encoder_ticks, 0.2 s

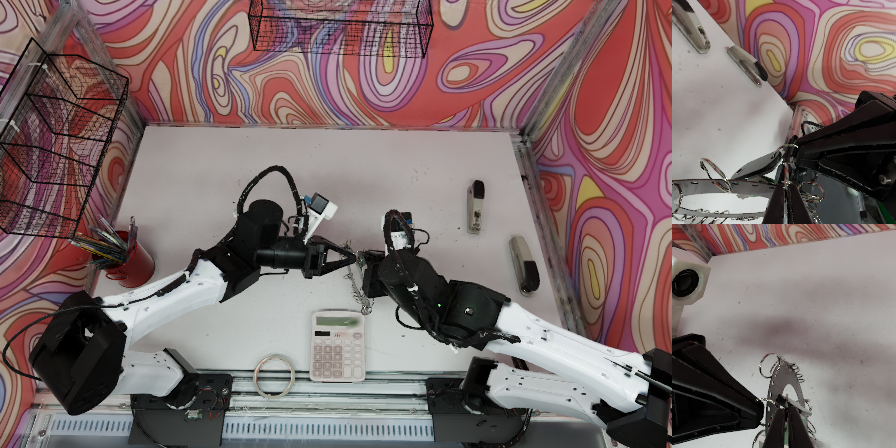R joints 62 57 50 -29 27 41, 211 -73 236, 73 42 -54, 27 -90 -33, 2. L joints -40 78 43 15 46 -35, 213 -33 222, 4 -97 -24, -63 -21 75, 2. Camera -123 -5 932, 50 0 -87, 1 -100 1
2757,2694,2613,1720,2351,2514,2,1596,2934,2539,2219,2566,1653,2

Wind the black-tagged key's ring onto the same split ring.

2757,2693,2612,1725,2351,2515,0,1598,2934,2538,2221,2570,1653,0
